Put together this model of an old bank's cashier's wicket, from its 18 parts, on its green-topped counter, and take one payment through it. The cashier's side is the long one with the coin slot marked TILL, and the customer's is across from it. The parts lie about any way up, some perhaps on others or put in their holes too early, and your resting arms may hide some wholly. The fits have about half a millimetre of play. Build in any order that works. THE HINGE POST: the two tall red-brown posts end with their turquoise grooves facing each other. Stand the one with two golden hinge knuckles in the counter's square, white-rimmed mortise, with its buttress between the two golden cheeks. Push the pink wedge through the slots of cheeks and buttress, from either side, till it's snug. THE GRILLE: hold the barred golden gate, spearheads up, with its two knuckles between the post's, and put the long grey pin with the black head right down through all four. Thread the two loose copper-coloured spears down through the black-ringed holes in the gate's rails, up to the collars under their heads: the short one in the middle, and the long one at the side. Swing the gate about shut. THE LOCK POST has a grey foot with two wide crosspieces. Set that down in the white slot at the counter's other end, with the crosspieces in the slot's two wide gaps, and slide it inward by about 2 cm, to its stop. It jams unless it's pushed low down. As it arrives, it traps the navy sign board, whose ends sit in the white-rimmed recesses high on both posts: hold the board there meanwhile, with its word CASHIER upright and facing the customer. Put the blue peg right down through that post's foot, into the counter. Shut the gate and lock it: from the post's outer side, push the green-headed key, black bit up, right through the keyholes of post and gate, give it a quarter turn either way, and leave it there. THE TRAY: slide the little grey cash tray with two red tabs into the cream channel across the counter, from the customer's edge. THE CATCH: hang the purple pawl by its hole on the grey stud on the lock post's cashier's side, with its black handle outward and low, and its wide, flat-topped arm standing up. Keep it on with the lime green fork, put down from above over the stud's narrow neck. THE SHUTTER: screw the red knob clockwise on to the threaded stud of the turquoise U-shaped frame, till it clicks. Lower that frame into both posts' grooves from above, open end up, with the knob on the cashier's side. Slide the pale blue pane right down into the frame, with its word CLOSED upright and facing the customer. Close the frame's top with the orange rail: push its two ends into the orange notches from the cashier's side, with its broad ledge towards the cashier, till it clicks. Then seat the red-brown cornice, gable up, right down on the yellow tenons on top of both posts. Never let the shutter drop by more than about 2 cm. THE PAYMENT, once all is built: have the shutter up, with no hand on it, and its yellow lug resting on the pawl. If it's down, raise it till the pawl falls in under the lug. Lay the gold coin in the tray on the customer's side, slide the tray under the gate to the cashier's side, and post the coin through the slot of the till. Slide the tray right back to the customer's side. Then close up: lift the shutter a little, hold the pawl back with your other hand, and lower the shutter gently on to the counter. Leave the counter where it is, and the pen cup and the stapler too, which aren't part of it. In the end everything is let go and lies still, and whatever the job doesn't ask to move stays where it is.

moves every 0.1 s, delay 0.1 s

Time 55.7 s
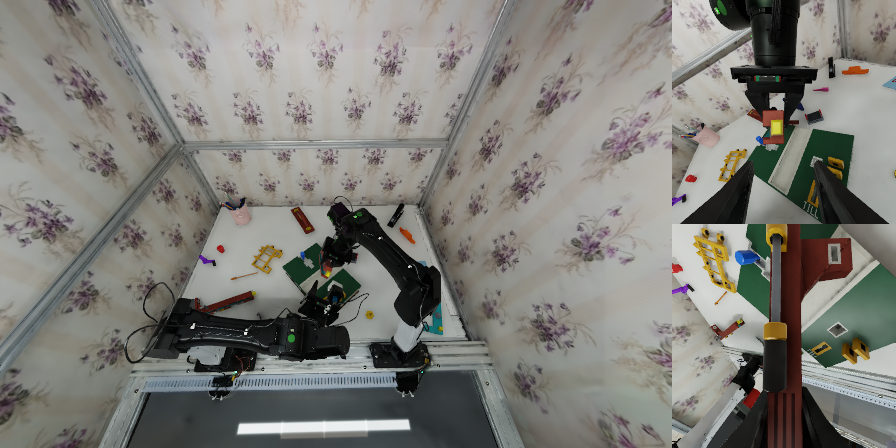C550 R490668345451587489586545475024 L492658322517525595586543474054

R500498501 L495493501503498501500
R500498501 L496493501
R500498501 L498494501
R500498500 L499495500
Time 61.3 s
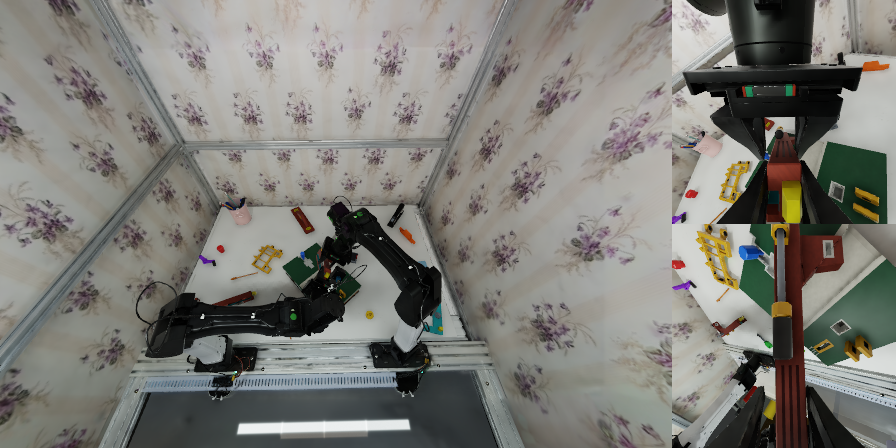C550 R490667344450586488585546476035 L492662338514525596583549475024

R501503506502501498500 L503483498502501491490
R501503507502502498500 L504482498502501490490
R500503506502501499500 L503483498502501491490
R500503506 L503483499502500492490
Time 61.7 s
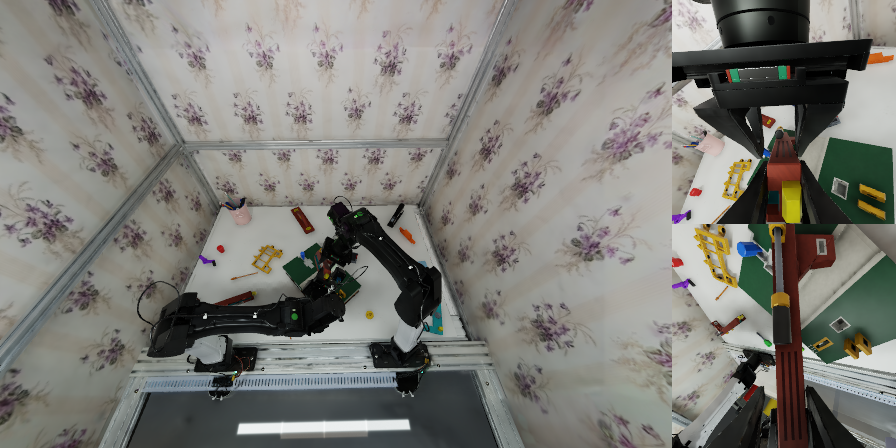C550 R490666343450586487586546476035 L492663338514525596583549475024

R507496508503501498500 L502486500502500493490
R514488510503502498500 L500491500502499496490
R518482508502501498500 L500495500
R520480506
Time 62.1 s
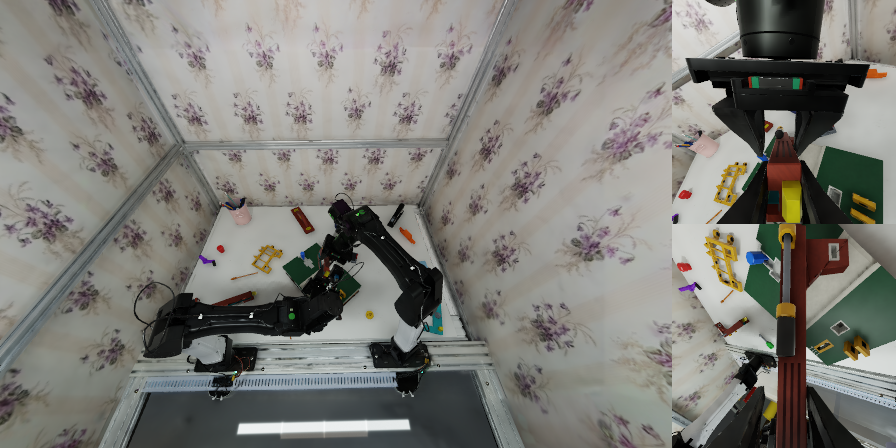C550 R492662347449586492584548477035 L492659339515522596587543476024

R519482501498499497500
R519485497496498496500
R515497495494498495500
R511506493493498495500
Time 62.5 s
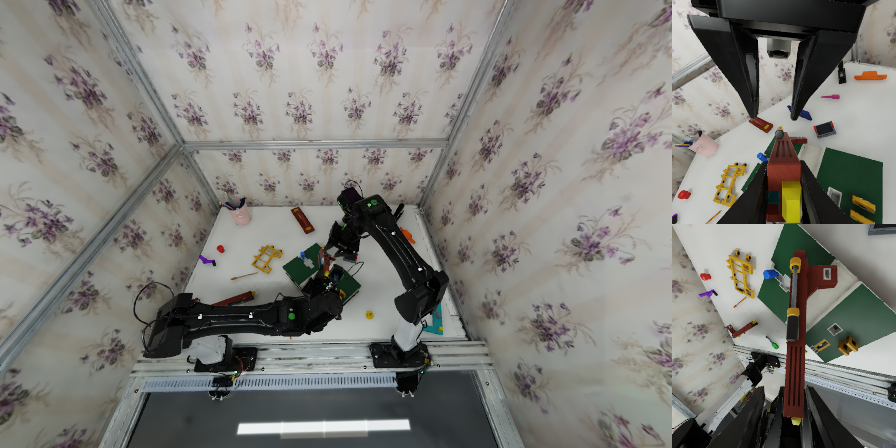C550 R495653349448585497584550478035 L492659339516522596587543476024

R506511493493499495500
R504511495494499496500
R503510497495499497500
R502509498496499497500
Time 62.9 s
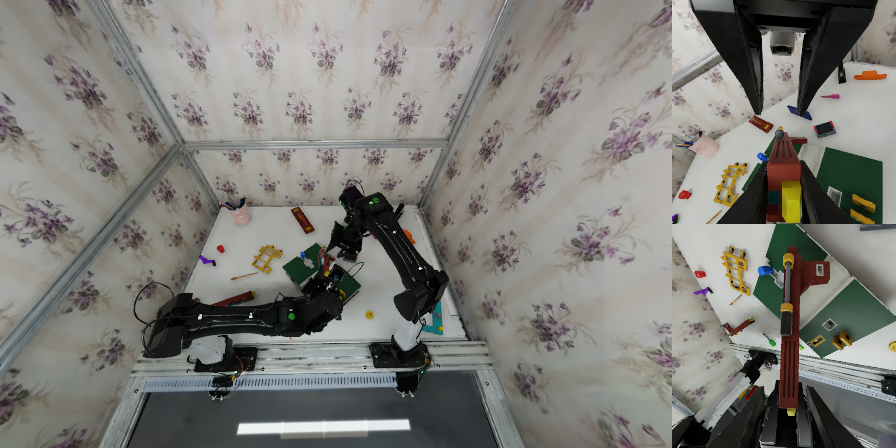C550 R497653348449586494585548478035 L492659338515522596587543476024

R502508499497499498500
R501505499
R501503499
R501502499
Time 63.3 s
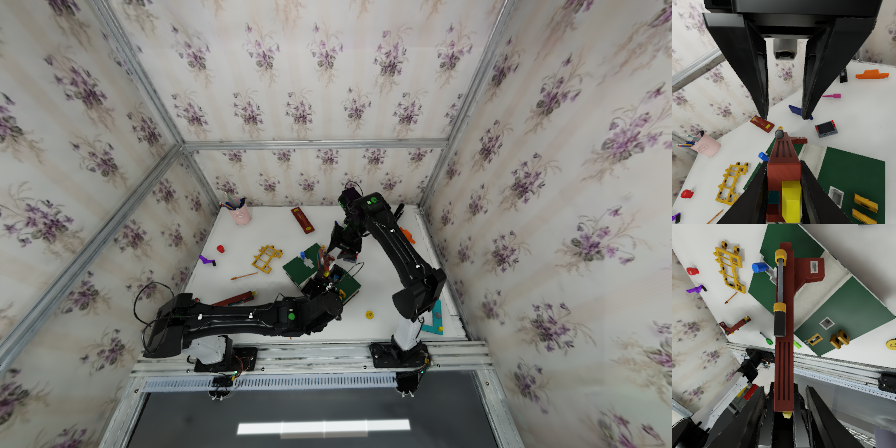C550 R497654347451587491586546477035 L492659338515522596587544477024

R501502500
R501502500
R501502500
hold
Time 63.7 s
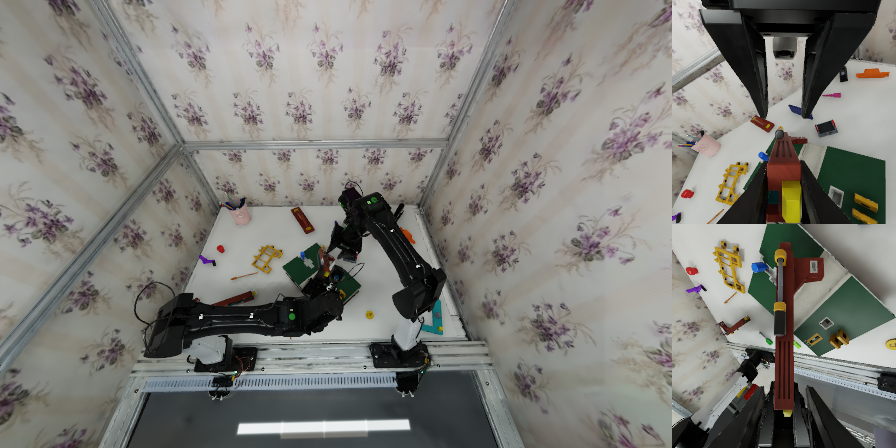C550 R497655347451587491586546477035 L492659339515522596586544477024

hold
hold
hold
R510507507503497506500
R519514514506493512500
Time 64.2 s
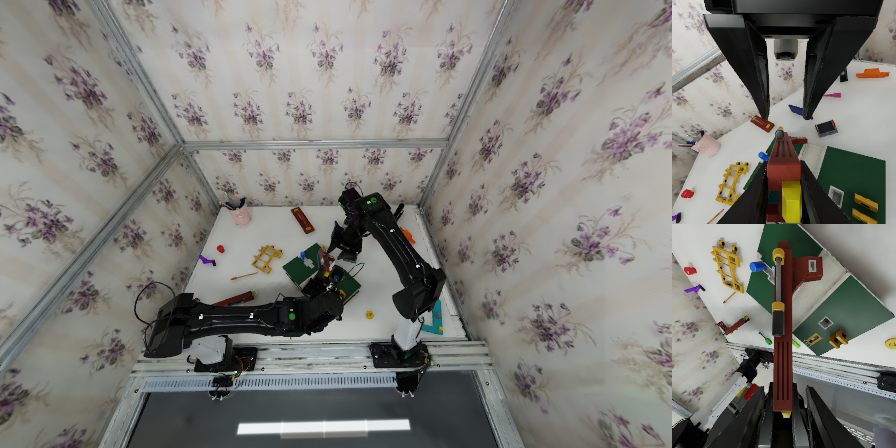C550 R498656347451587490586546477035 L492659339515522596586544477024

R525519516509490518500
R522514516514486522500
R508501509515487519500
R504500507516486519500 L511489503495504499490
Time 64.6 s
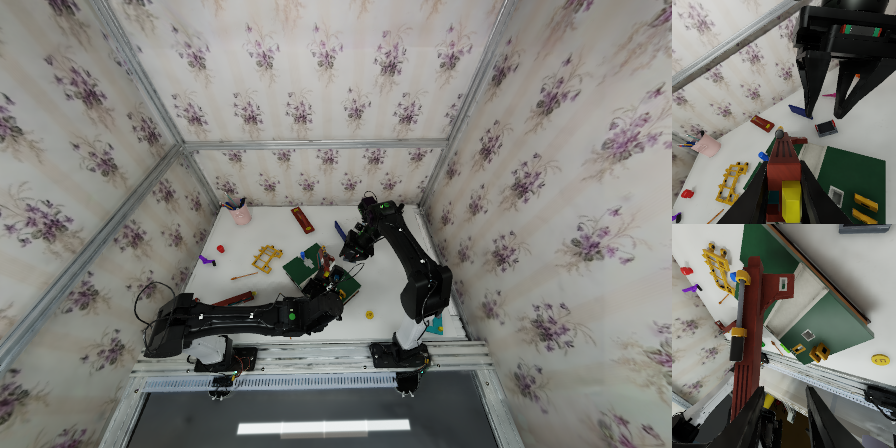C550 R509667352444582487582554479035 L492659339515522596586544477024

R505503506515487519500 L521479506491508499490
R506505503513488517500 L525476507489510498490
R512509504514489518500 L522479510484512500490
R513513502516488520500 L518486514480514504490
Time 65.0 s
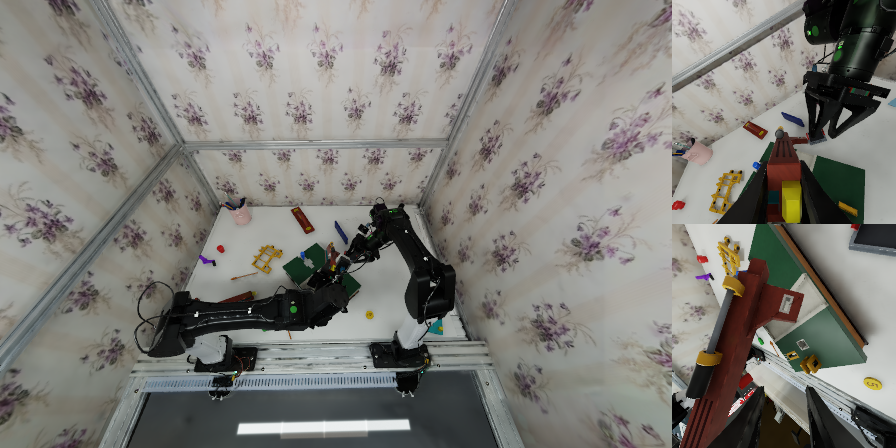C550 R513673354434574488575565492035 L499650339521526594586540469024

R515518498517488522500 L514488514476516505490
R516518498519489524500 L508489511474517505490
R514516497521490524500 L503493504472517504490
R512516497522491525500 L500497499471517504490
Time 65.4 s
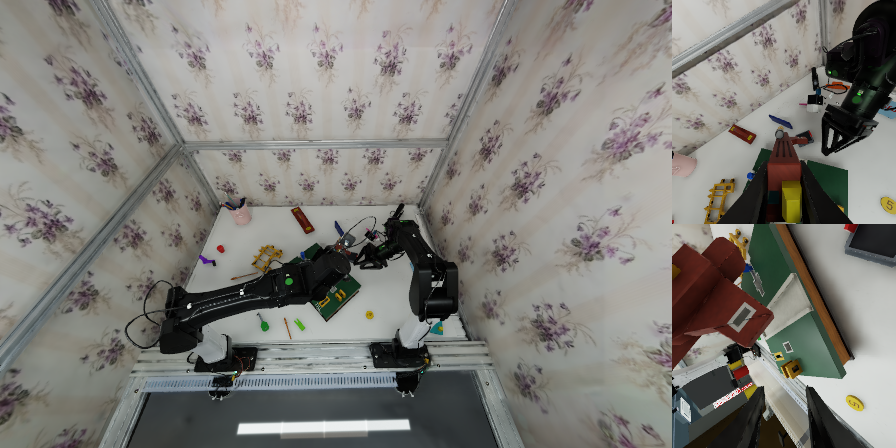C550 R522684352422561489561579505035 L503637347533544583581531451024

R511517495522493524500 L498505491469516504490
R511518494522495524500 L495511486468515504490
R510516493523498524500 L493521481467513505490
R508512494523500522500 L492527479468511506490
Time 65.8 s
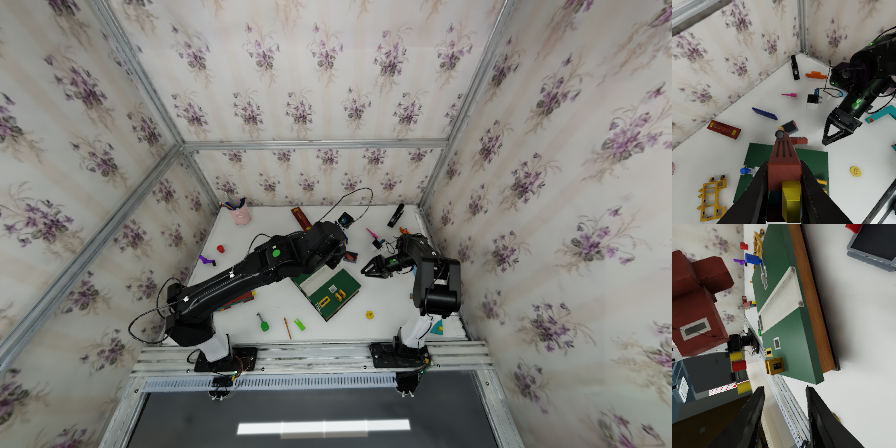C550 R528693348411545494544588520035 L502633347542563565574517435024

R504505497520501517500 L493527481474508505490
R499497502515501512500 L493527482477506505490
R497492505510501508500 L493525483479504505490
R496492505506501506500 L495518488483502503490
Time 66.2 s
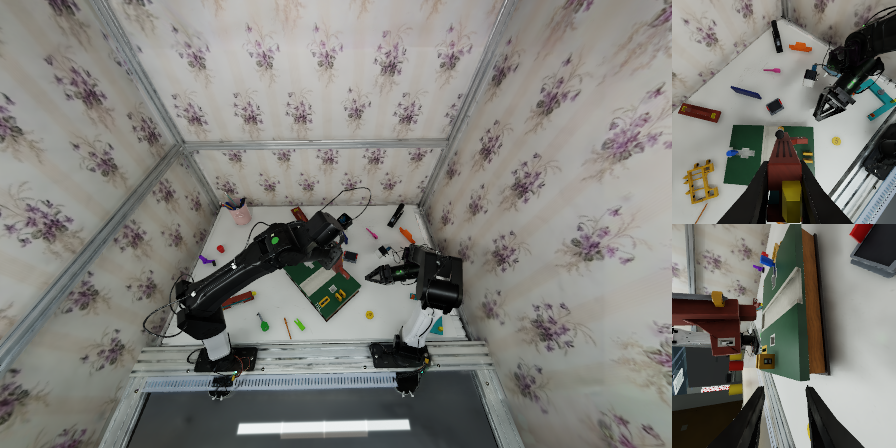C550 R530696347407536500534588533035 L500639342541578548569507428024

R496493503502501505500 L495516490485501502490
R496494502501501505500 L495515491486501502490
R497494502500501505500 L496511494489500501490
R497495501499501504500 L498511496491500500490
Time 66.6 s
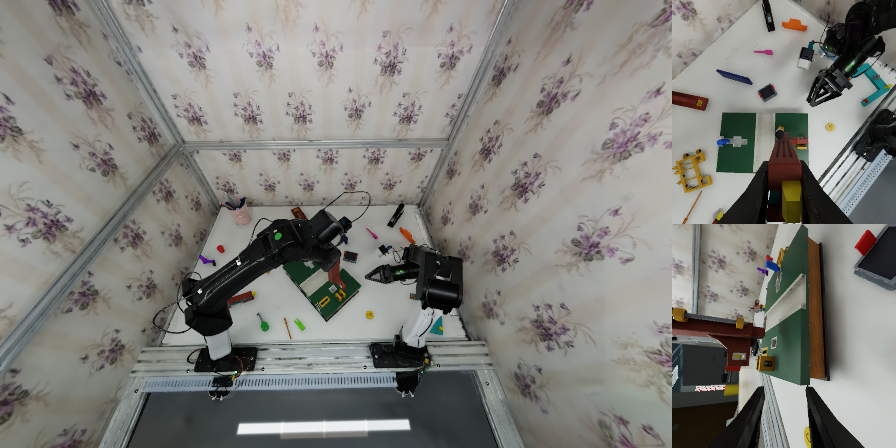C550 R530695348406534502532588536035 L499642341539583540569503427024

R498496500 L498512496493500500490
R499496499 L499513497493500499490
R499497499 L498515497494499500490
L499509498495499498490
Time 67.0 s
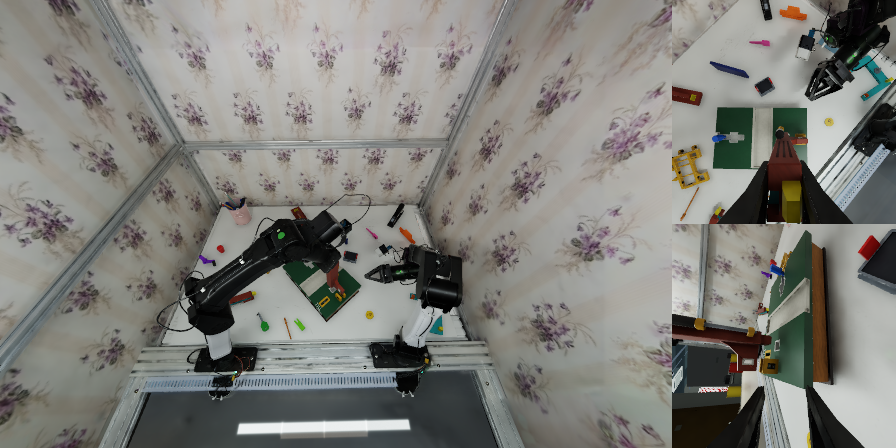C550 R529694348405531502530589535035 L499646340537586536569502427024

L500502499496499496490
L500499499497499496490
L500499499497500496490
L499499498497500496490
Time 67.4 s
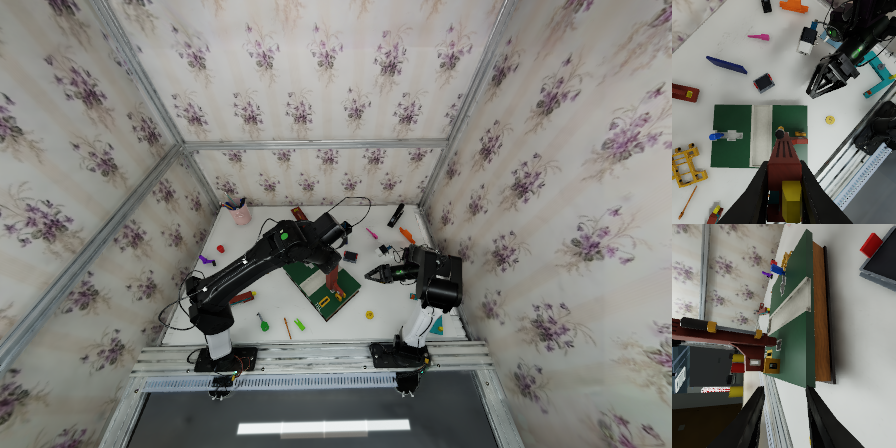C550 R529694347405531502530589534035 L499648340536586535569501427024

L499499498497500496490
L498497498498499497490
L498494497499500497490
L498494497
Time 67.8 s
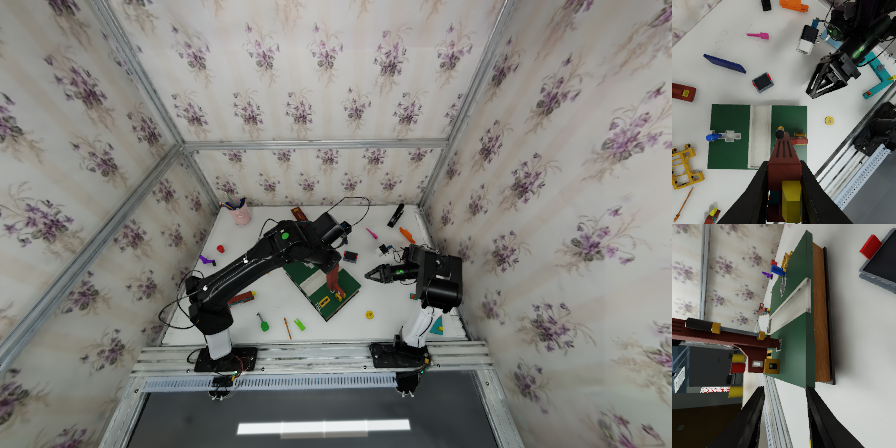C550 R529694348405531502530589534035 L499649340536587534569499428024

L498494497
L499494497
L499494497
L499494497
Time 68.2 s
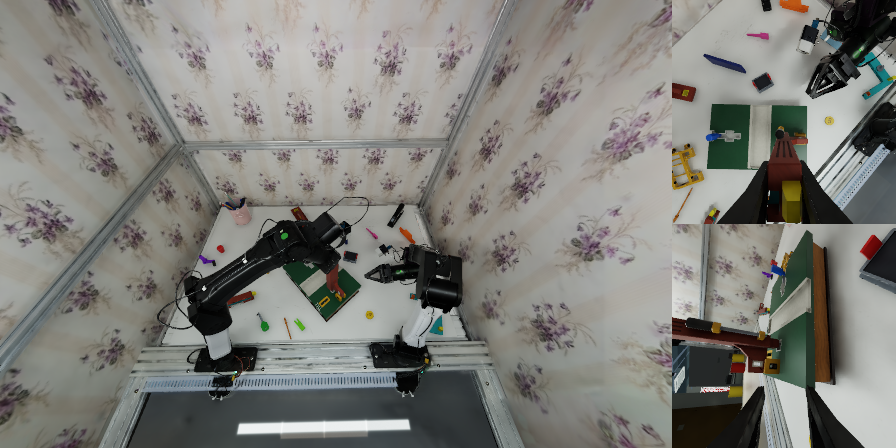C550 R529694348405531502530589534035 L499649340537586534569499428024

L499494497
L501496496500501499490
L503497496500501500490
L503495495
L503494495
L502494496
L502495496
L502504499501501503490
L503512502500501505490
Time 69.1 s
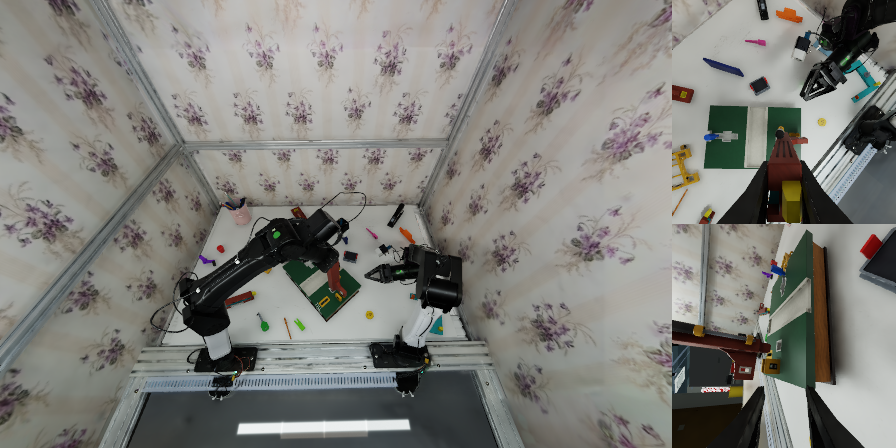C550 R529694348405531502530589534035 L498643338541584534569495428024

L505514503501501506490
L505514503501501505490
L505513505501501505490
L504512506501500505490
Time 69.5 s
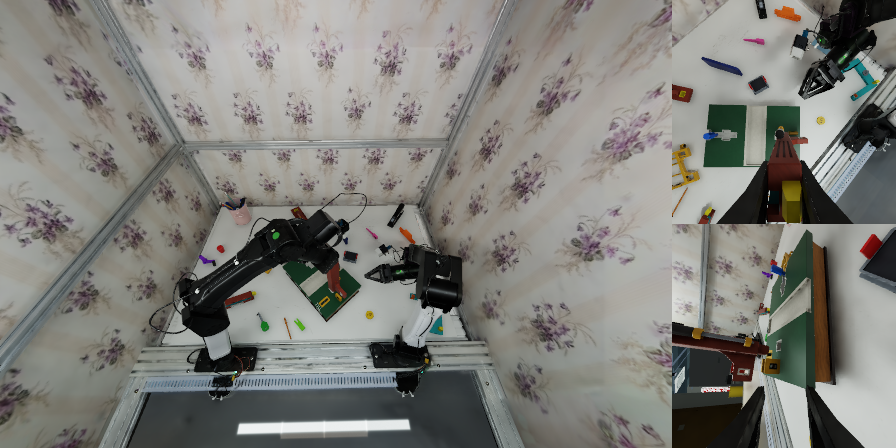C550 R529694348405531502530589534035 L499644338541585533569495427024

L502509506501500504490
L500503503
L498498501
L498496500
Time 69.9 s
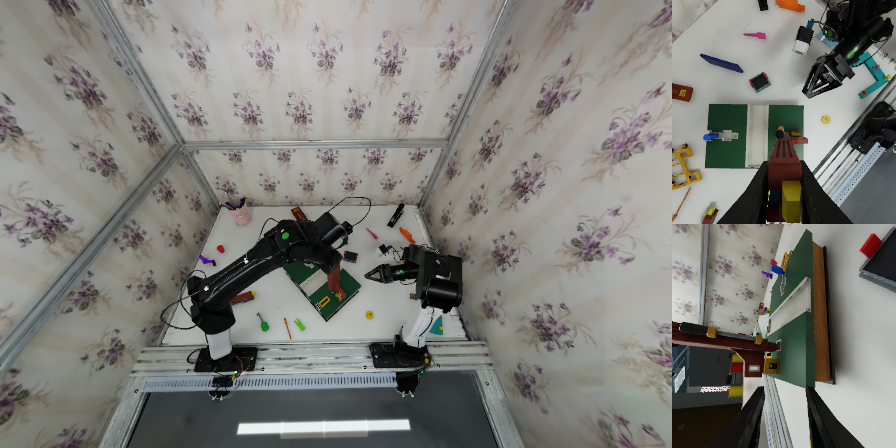C550 R529694348405531502530589534035 L500648339537587533569499427024

L499497499
L499497499
L499497499
L499497499
L499497499
L499497499
L500497499
L499498499
L499497502
L498498505500499499490
L497498507
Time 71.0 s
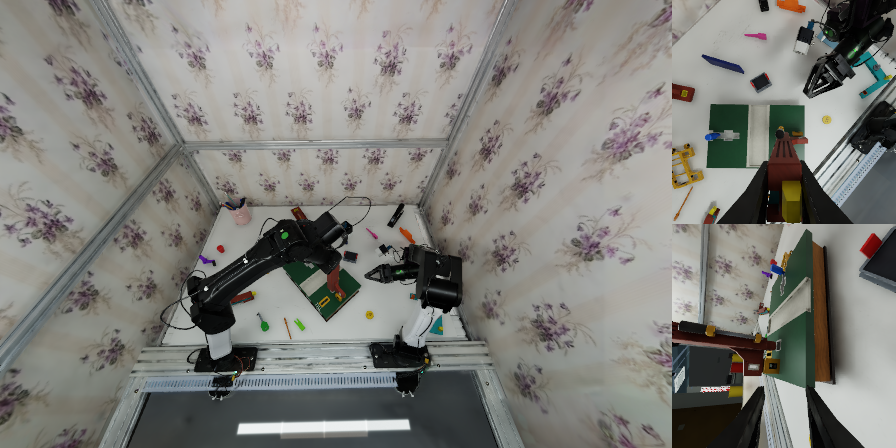C550 R529694348405531502530589534035 L499647339537587534569499427024

L498499505
L498500505
L499500504
L499500504
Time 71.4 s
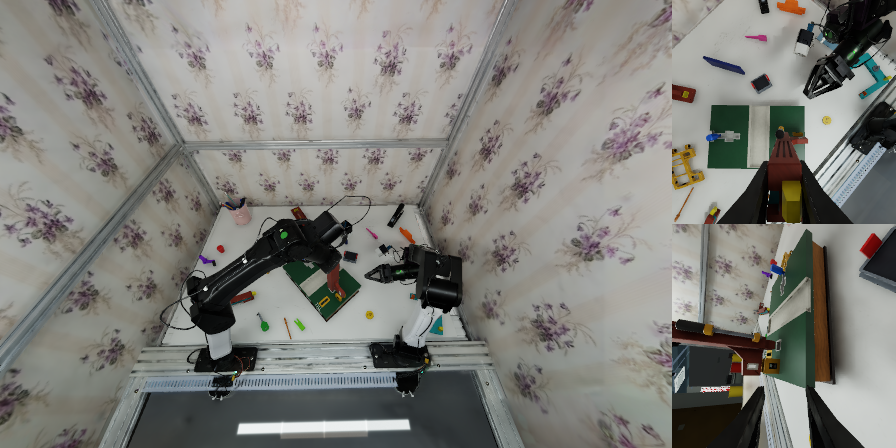C550 R529694348405531502530589534035 L499647340537586534569499427024

L499500503
L499500503
L499501503
hold
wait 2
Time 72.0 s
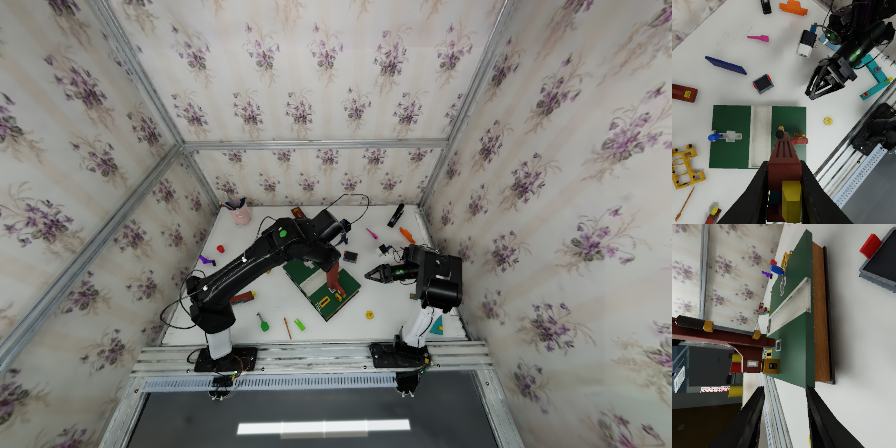C550 R529694348405531502530589534035 L499647341537586534569499428024

hold
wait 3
L501502500
L500505500
L500507500
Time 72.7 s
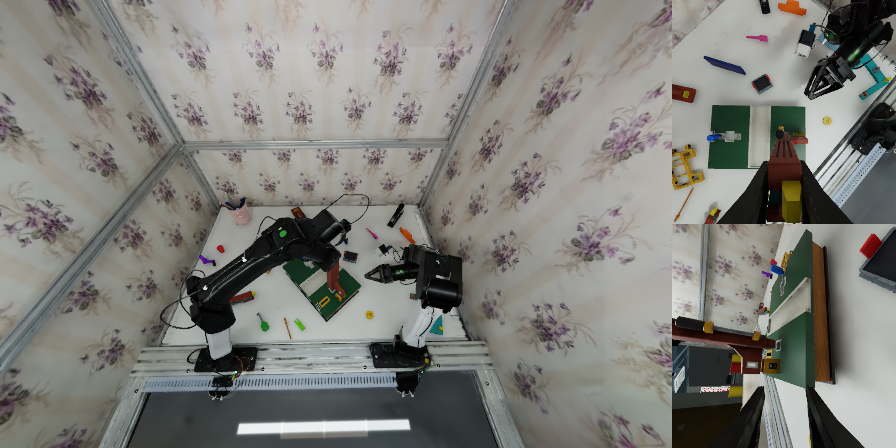C550 R529694348405531502530589534035 L499647340538586534569498427024

L499507499
L500503500
L499502499
hold
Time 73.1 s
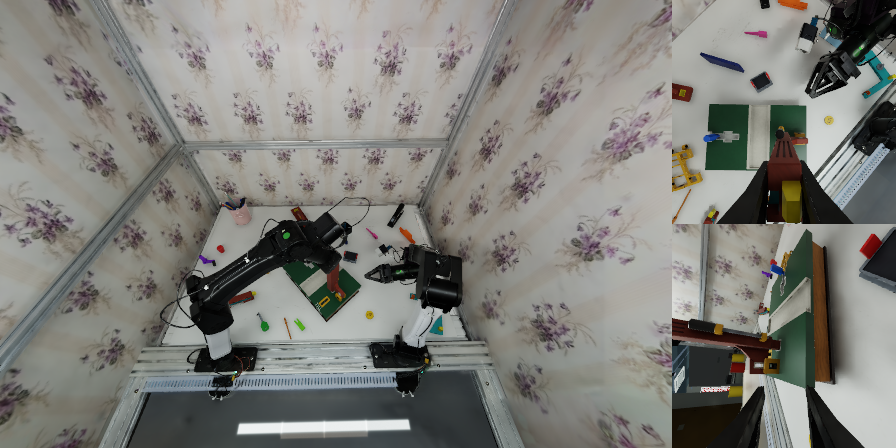C550 R529694348405531502530589534035 L499650340537587533569498427024

hold
hold
hold
hold
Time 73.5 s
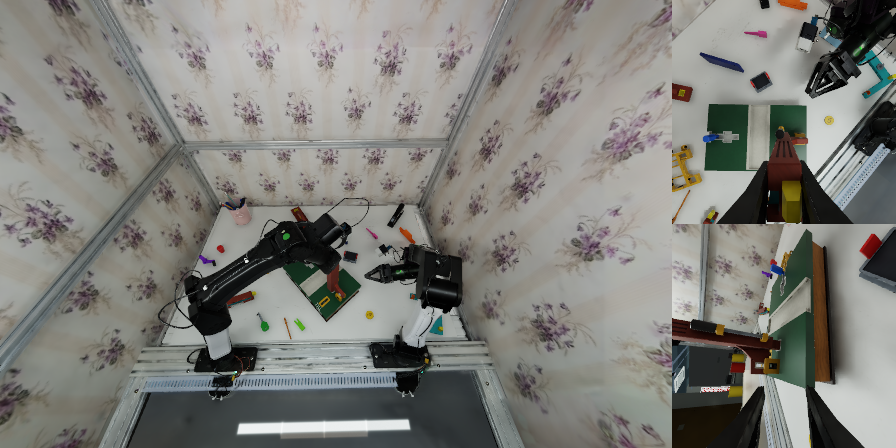C550 R529694348405531502530589534035 L499650340537587533569498427024

hold
hold
L500504500
L500508500
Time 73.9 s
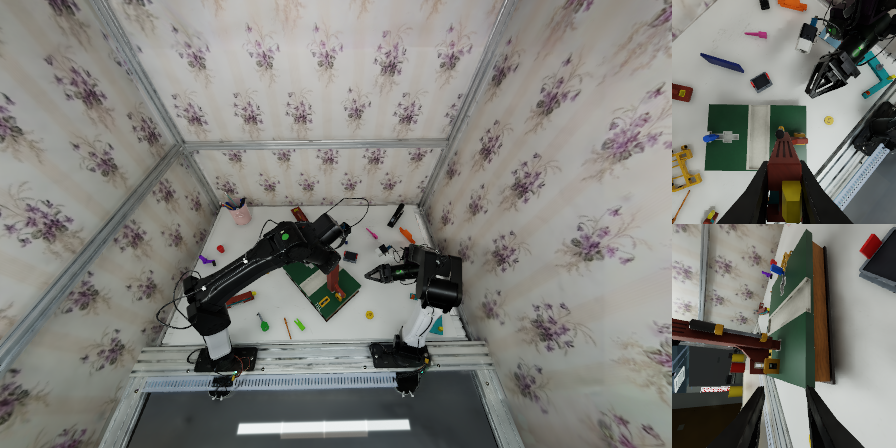C550 R529694348405531502530589534035 L499650340537587533569498427024

L500508500501499499490
L501509500
L503511499
L504512499
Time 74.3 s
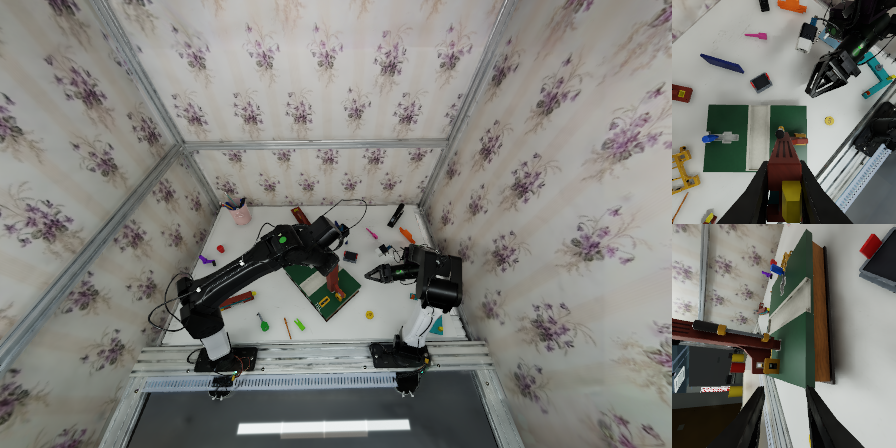C550 R529694348405531502530589534035 L498651340539586534568498427024

L503512500
L503511501
L503509501
L503508501
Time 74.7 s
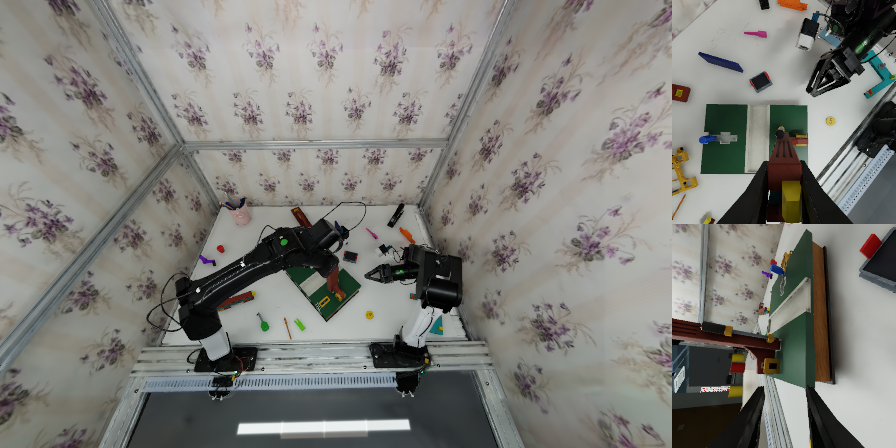C550 R529694348405531502530589534035 L498653340539585535569498427024

L503508501
L503508501
L503508501
L503508501
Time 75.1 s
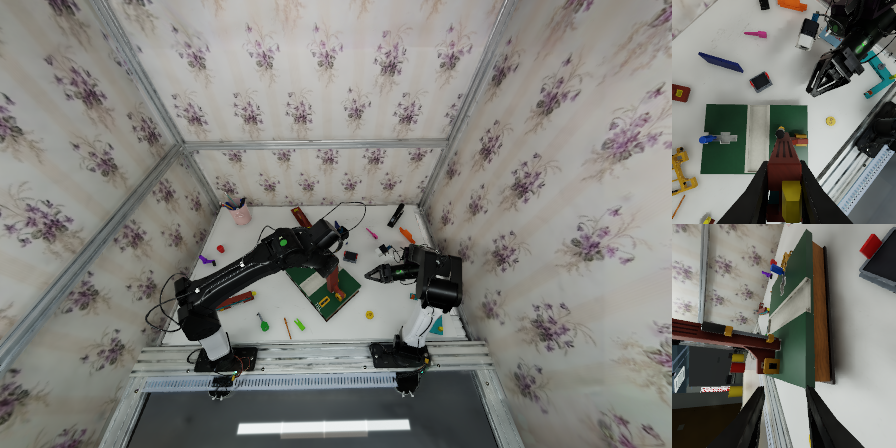C550 R529694348405531502530589534035 L498653340539585535569498427024

L503507501
L503507501
L503507501
L503507501
L503507501
L502507501
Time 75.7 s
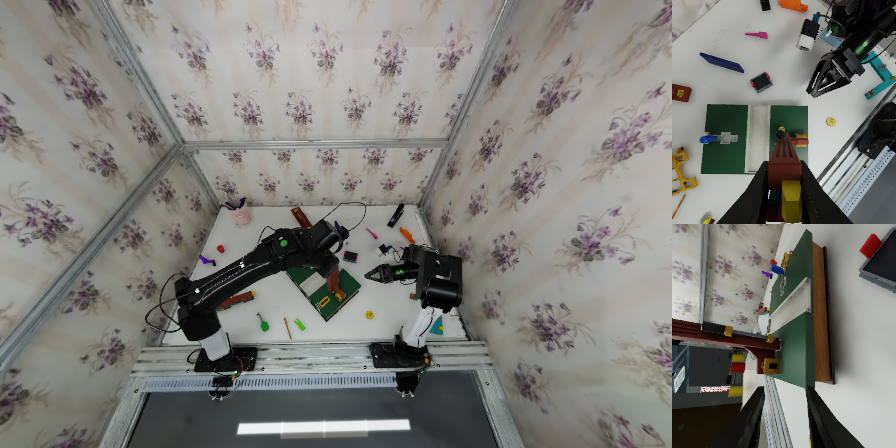C550 R529694348405531502530589534035 L498653340539585535569499428024

L502507501
L502507501
L502506501
L502506501
L502506501
L501505501
L501505501
L501504501
L501504501
L501504501
L501503501
L501503500
L501503500
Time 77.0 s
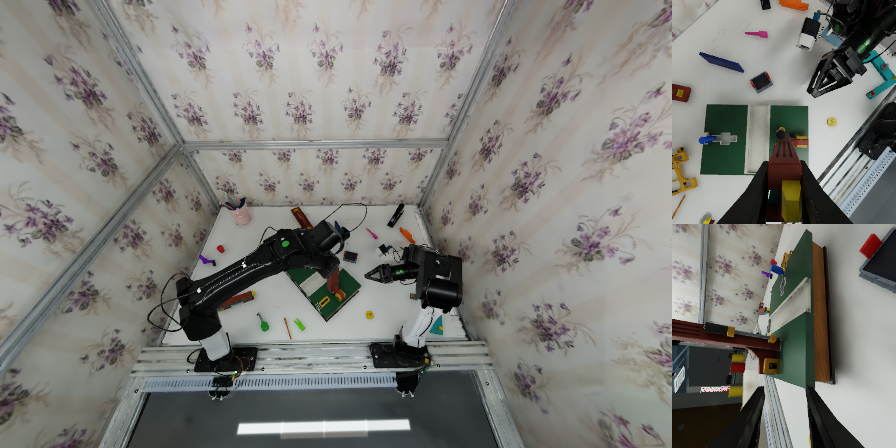C550 R529694348405531502530589534035 L499654340538585536569499428024

L500503501
L500502500
L500502500
L500502500
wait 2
R507501513503500494500 L500501500499500500527
R514502527505500489500 L500500500499500500527
R516502530506500488500 L499499499499501501522
R518507533505499485500 L495492497501503501500
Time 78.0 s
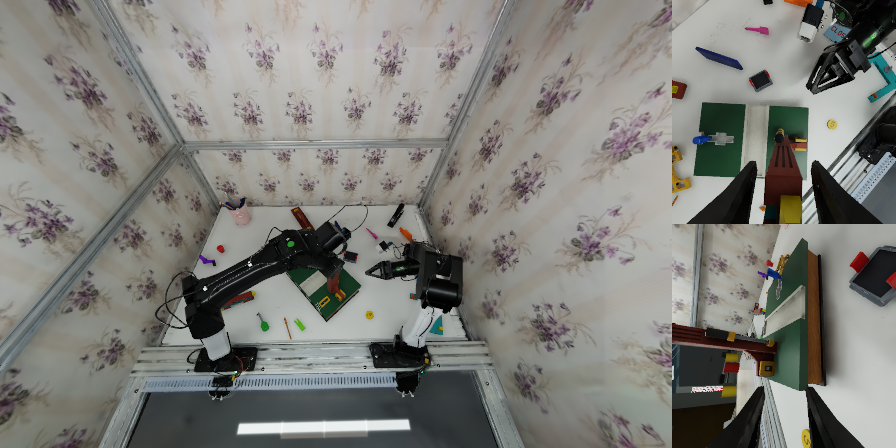C550 R531693353407536503535585539035 L500658341537586535571498430049

R519513533503499482500 L494485496502504500500
R515514525501499486500 L493485495502504500500
R516516527501499484500 L489475491503504499500
R518518529501499482500 L486465486503504499500
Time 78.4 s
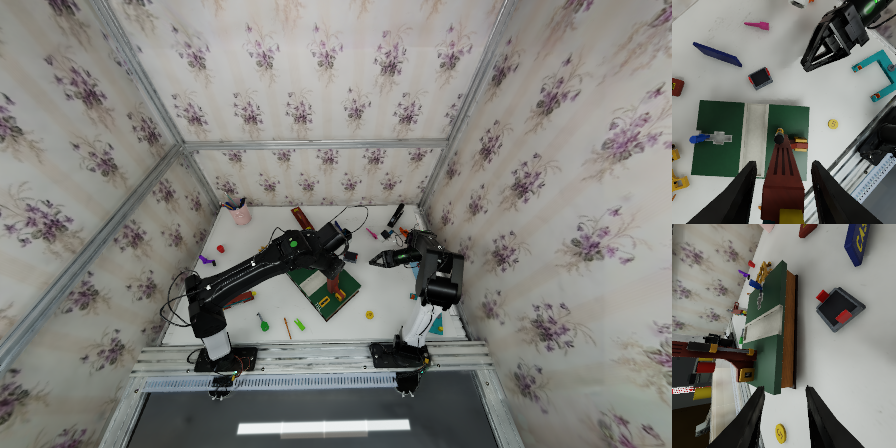C550 R536693363413550506546575547035 L500659341536587534572498431049

R515516524500500485500 L487466487503504498500
R516517527501500484500 L484461485503503498500
R518518530501500482500 L481461483502503499500
R515517526501500485500 L484468485502502499500
